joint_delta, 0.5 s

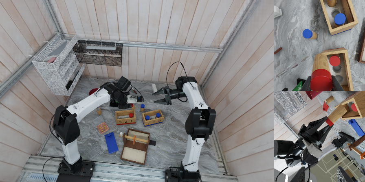R joints 4 120 113 -93 -72 23, 366 -118 261, -13 95 -30, -53 -32 -79, 47. L joints -33 107 97 -55 11 55, 357 32 179, 24 -38 -89, -97 -5 -24, 29. Camera -106 -41 880, 64 4 -77, 9 -100 2

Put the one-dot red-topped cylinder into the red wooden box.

R500501504478503501501 L467684776161388362489
